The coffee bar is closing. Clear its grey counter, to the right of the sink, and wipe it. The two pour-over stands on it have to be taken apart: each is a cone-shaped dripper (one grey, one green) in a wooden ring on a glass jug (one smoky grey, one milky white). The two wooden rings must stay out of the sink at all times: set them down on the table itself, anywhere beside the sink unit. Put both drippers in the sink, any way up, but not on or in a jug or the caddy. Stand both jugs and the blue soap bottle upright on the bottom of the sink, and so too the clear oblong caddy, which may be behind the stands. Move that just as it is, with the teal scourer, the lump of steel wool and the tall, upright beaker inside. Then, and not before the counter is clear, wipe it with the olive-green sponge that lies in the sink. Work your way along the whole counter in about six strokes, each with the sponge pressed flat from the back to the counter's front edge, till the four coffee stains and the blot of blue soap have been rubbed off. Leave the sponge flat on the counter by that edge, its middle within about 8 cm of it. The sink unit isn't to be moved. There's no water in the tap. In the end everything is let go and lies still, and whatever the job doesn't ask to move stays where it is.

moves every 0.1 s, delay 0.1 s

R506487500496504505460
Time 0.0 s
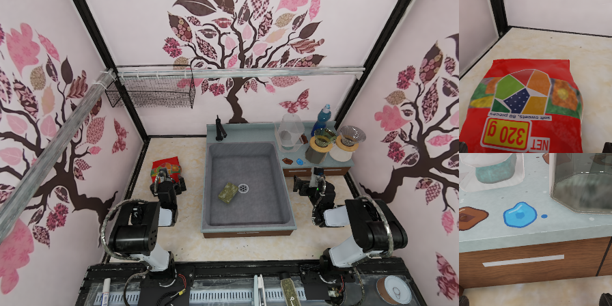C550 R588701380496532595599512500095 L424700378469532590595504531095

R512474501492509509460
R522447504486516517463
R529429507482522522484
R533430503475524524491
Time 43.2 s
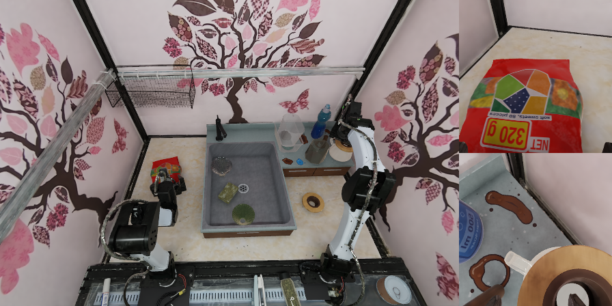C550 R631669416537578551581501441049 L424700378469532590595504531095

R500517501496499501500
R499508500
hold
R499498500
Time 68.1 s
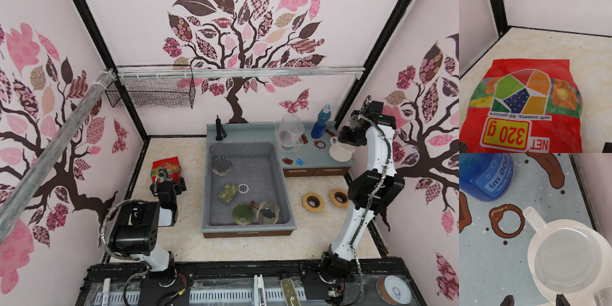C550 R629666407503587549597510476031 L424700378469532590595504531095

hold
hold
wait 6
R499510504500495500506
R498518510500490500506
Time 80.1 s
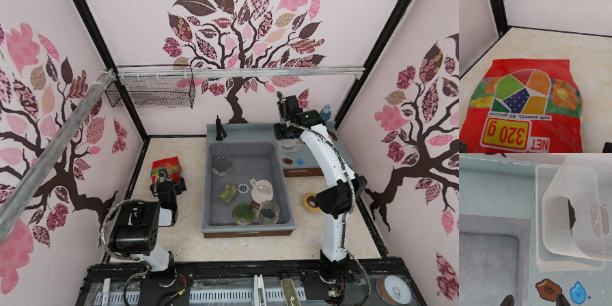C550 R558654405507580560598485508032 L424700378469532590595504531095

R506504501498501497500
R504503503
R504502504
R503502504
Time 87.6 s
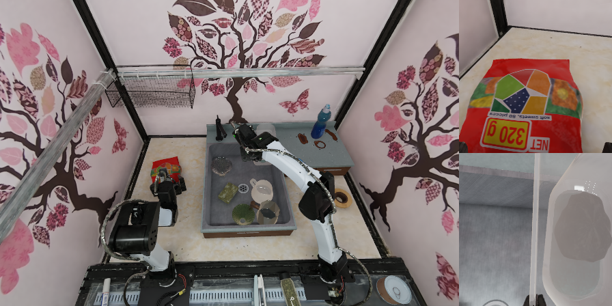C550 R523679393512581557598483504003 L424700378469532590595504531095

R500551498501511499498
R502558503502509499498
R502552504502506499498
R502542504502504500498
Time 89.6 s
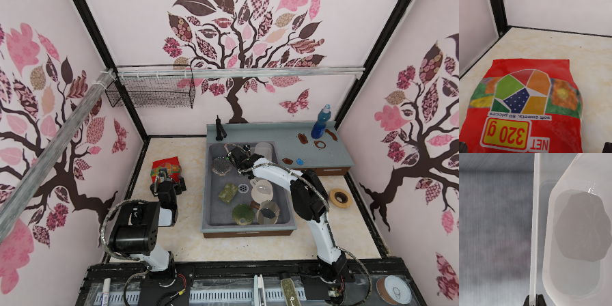C550 R524705393519580557598482493003 L424700378469532590595504531095

R499499499499499500520
R499499499499499500520
R499499499499499501515
R497500499
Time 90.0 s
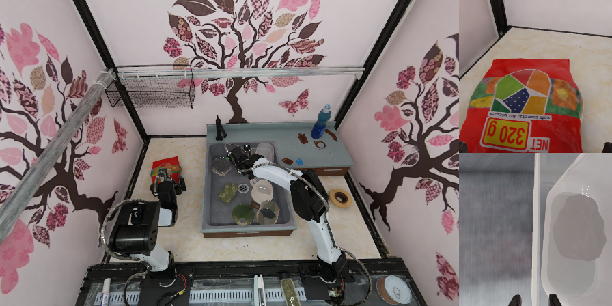C550 R524705393520580557598480493021 L424700378469532590595504531095

R497500499
R497500499
R495488494
R494477488
R492464482
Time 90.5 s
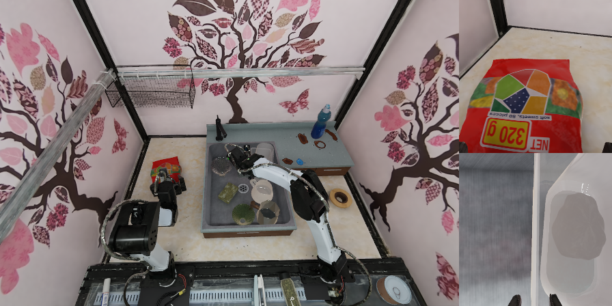C550 R525705392521580556598479494021 L424700378469532590595504531095

R489451479501499503500
R493437477503500504500
R499430477504501504500
R520428483506502504500
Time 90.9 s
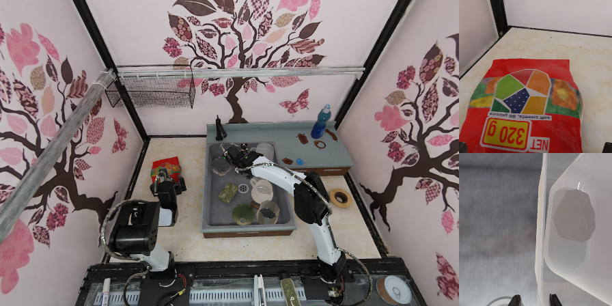C550 R521692386518581556598481496021 L424700378469532590595504531095

R537430491507503503500
R556437503509504502500
R570447513510504501500
R577461521510503500500
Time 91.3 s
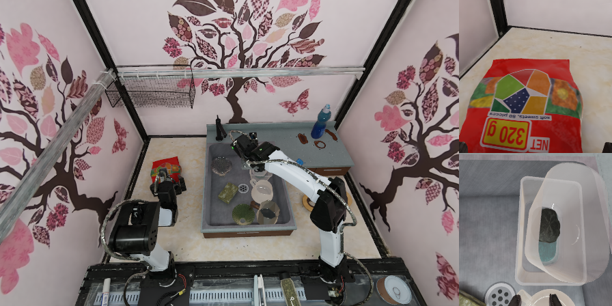C550 R533671385516577562599486492021 L424700378469532590595504531095

R573466527512501500500
R566466531513499502500
R561465533513497503500
R558463535513495504500
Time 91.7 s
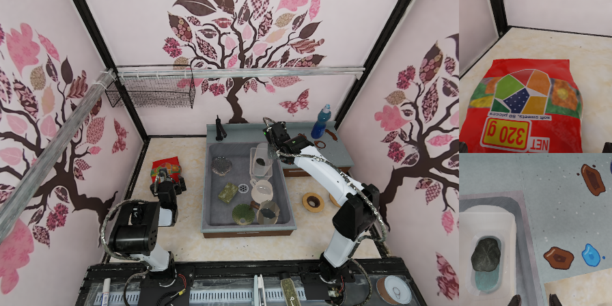C550 R560663394521571567598486484021 L424700378469532590595504531095

R558463536512495504500
R556464536511494504500
R555462538511493504500
R554457542514493504500
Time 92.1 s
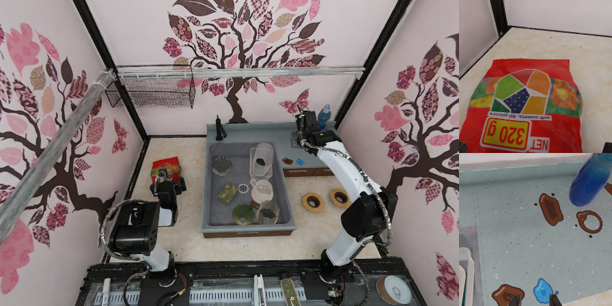C550 R584655403521568571598489481021 L424700378469532590595504531095

R554461546516493504500
R554471546516494504500
R554476546517494504500
R543476541517494503500
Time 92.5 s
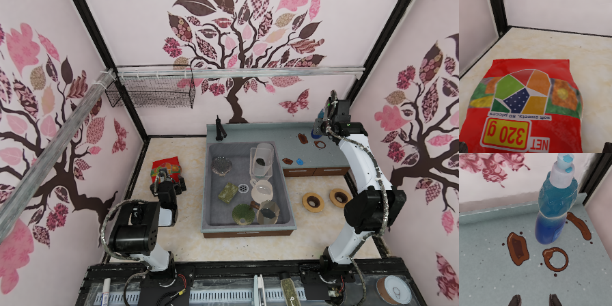C550 R606647414520560577598495479021 L424700378469532590595504531095

R532473537517494503500
R514475527514494502500
R500478520512494501500
R494483513509494500500
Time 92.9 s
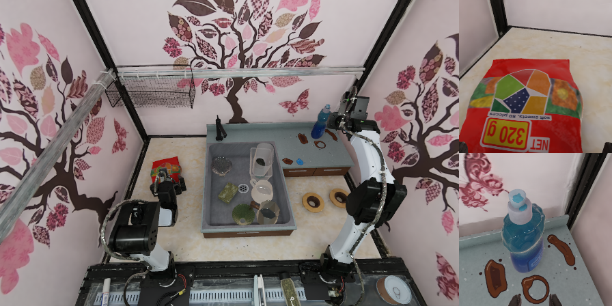C550 R616644420518554582598499479021 L424700378469532590595504531095

R495485511508496500500
R496486510507497500500
R497486510507497500500
R498488509507498500500
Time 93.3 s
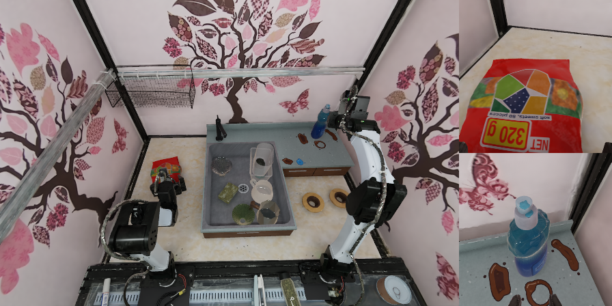C550 R615643421516552584598499481021 L424700378469532590595504531095

R499490507505498500500
R500495505503499500500
R500499502
hold
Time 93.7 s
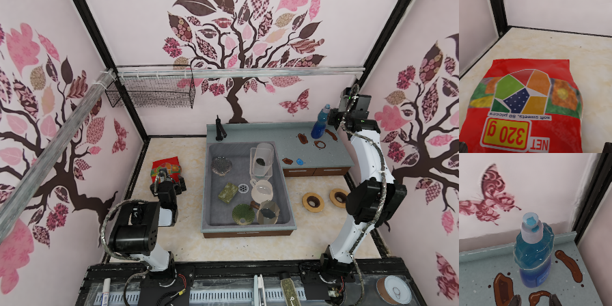C550 R614640423515548586599500483021 L424700378469532590595504531095

R501502499
R501502499
R501502499
R501502499
R500502499
R500502499
R500502499
R501502499
R501507511501500500540
R502512522503500499540
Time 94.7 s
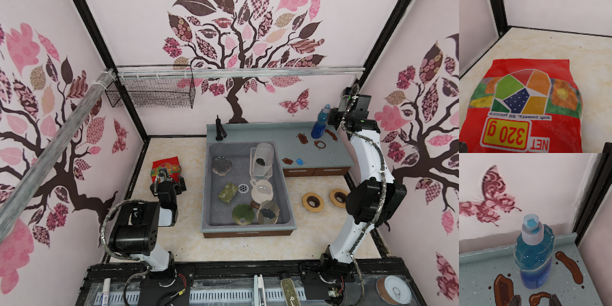C550 R615640423515548587599500483039 L424700378469532590595504531095

R503518537506500499528
R504519547509500499507
R504513550510499498500
R504505549510499498500
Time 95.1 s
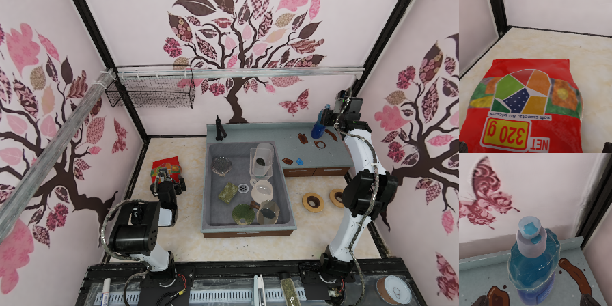C550 R617652435515547587599500483067 L424700378469532590595504531095

R502495541509499499500
R501491532508499499500
R499492523506499499500
R499496519504500499500
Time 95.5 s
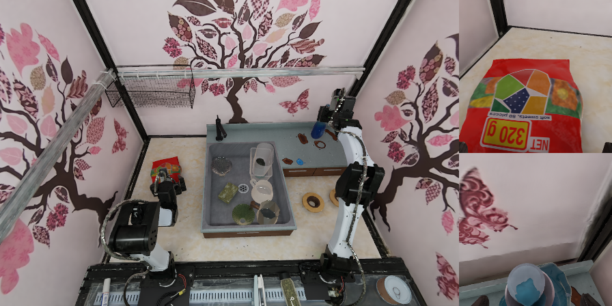C550 R619653447515541590599500483067 L424700378469532590595504531095

R498497513
R496498508
R495499502
R495497501
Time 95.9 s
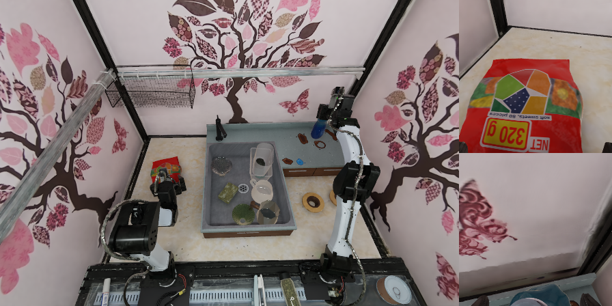C550 R619653450515539591599500483067 L424700378469532590595504531095

R496497500
R496498500
R497499500
R498500500
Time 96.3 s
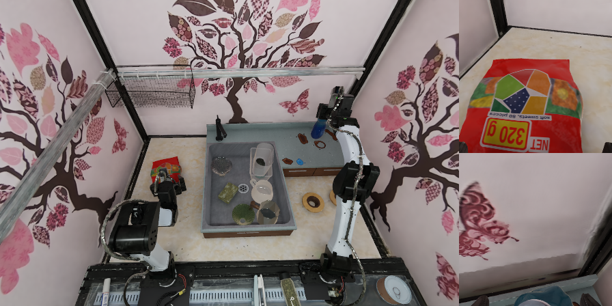C550 R618653450515539591599500484067 L424700378469532590595504531095

hold
hold
R501502500
R501503500
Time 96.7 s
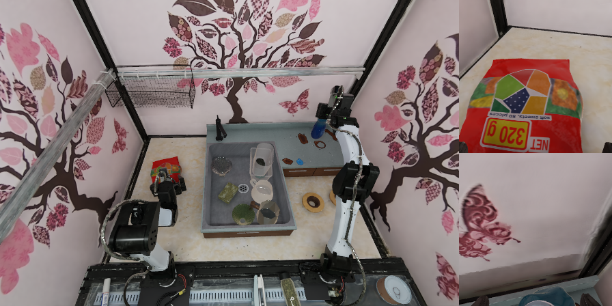C550 R618652450515539591599500484067 L424700378469532590595504531095

R501502500
R501502500
hold
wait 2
R501501500500500501460
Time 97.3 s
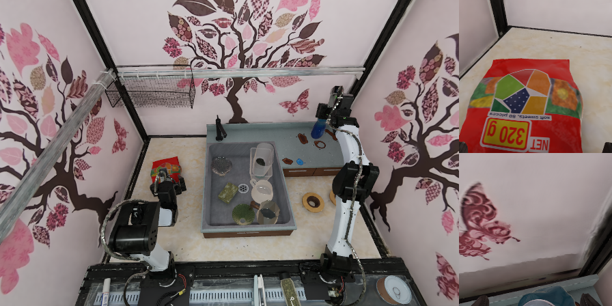C550 R618652450515539591599500484067 L424700378469532590595504531095

R500501500500500501460
R500501500500500500460
R500501500500499500470
R500501500500499500471
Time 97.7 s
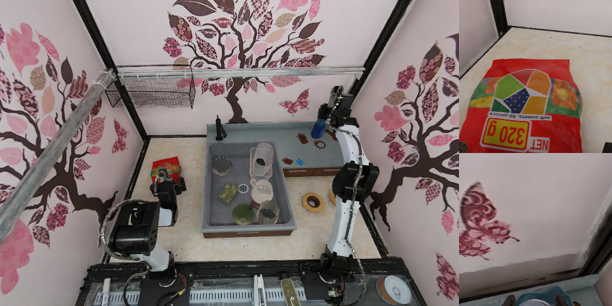C550 R618652450515539591599500483029 L424700378469532590595504531095

R500501500500499500472
R500501500500500500472
R500493500
R500485499
R499474492
R498464484
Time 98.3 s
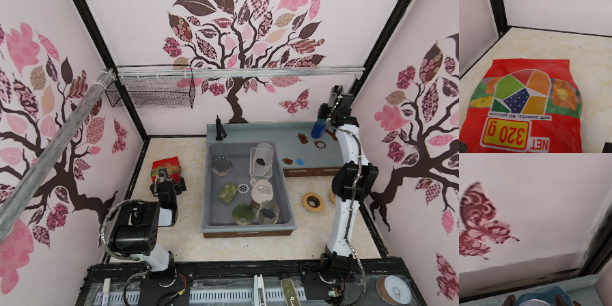C550 R618652451515541590599500483029 L424700378469532590595504531095

R497458479
R496452477503500500490
R497453479505500500490
R497453481506500499490
